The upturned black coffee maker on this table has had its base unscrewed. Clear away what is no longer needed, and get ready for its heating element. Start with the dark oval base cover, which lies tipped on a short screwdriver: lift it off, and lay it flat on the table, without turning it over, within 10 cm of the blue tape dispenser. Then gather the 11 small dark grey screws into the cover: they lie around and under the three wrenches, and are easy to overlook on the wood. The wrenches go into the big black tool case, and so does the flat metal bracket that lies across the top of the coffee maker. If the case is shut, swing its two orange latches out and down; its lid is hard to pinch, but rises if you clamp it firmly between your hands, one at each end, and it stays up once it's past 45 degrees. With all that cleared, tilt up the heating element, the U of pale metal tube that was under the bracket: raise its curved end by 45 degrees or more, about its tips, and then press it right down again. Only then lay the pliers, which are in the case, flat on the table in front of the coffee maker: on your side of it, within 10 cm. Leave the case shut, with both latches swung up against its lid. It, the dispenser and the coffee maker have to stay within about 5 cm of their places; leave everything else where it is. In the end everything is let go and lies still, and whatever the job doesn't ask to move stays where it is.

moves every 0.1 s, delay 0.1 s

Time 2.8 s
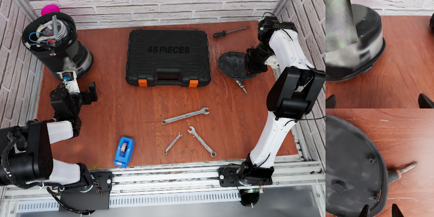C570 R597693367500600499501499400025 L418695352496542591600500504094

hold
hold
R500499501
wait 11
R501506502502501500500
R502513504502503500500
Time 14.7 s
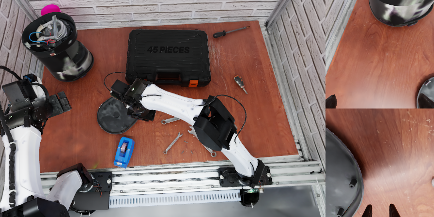C570 R484703320501600504598500482019 L403675321479582553593500536094

R518481506500438501500
R518480507500438502500
R517480508499438503500
R518480509499438503500
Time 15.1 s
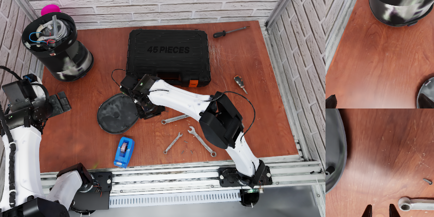C570 R492703322503600502592496538019 L403675321479582553593500536094

R519481509499437503500
R520482509499437503500
R521485510499439504500
R521489512500440505500
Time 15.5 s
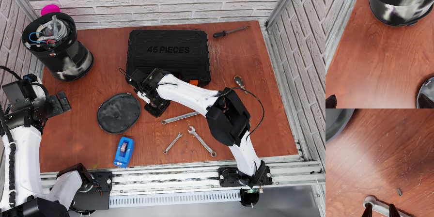C570 R501703325505600500557497582019 L403675321479582553593500536094

R516499508500456505500
R510506505500470505500
R500502503501483506500
R493494502501490507500
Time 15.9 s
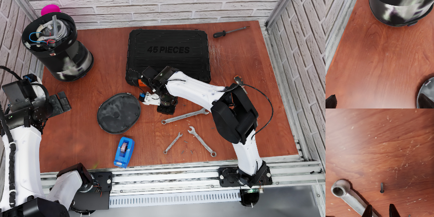C570 R510707327507600498522501598019 L403675321479582553593500536094

R490488503502494507500
R490487502502497507500
R491487501501498506500
R493487500501498506500
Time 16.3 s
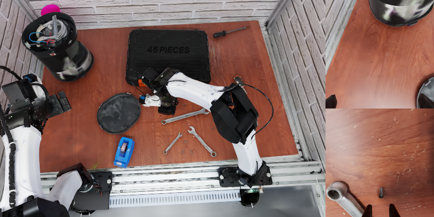C570 R509708328505600499516500599019 L403675321479582553593500536094

R494487500500499505500
R495489500500499504500
R497494499
R498499499
